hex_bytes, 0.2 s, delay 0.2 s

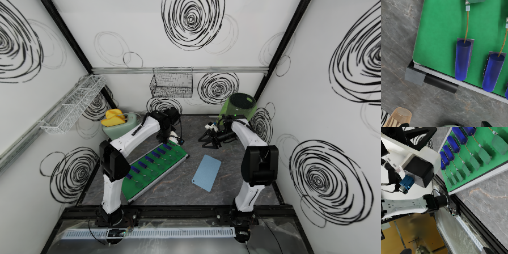R 66 570 365, -90 41 -13, 42 91 -4, 57. L -148 637 448, -11 96 28, -48 19 -85, 59. Camera 801, 0 77 64, 100 0 0

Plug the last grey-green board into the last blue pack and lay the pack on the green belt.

8008008008008008005D17F57FF8028008008005A7
